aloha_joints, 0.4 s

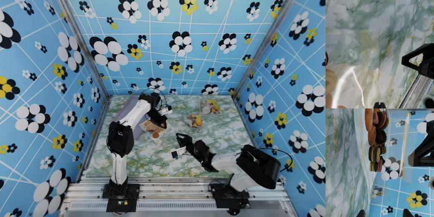R joints 50 87 19 57 11 -90, 276 -27 126, 77 61 -20, 13 15 98, 39. L joints -24 116 108 -79 35 19, 325 56 161, -21 -53 -82, -62 -58 53, 2. Camera -117 67 886, 63 0 -77, 0 -100 -1
[-0.414, 2.031, 1.888, -1.387, 0.607, 0.327, 0.02, 0.877, 1.527, 0.337, 0.992, 0.194, -1.574, 0.42]

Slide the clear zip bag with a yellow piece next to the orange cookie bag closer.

[-0.116, 2.003, 1.862, -1.389, 0.581, 0.396, 0.00, 0.888, 1.412, 0.491, 0.537, 0.316, -1.164, 0.42]
